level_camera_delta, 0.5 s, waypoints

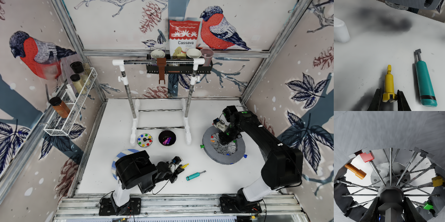R 343 760 398, -1 100 3, 85 -1 53, 32. L 97 870 279, 82 41 39, 49 -16 -86, 19. Camera 894, 1 77 63, 100 -1 0

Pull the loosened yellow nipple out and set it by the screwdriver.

R500503498498490500468 L500513501499498501481
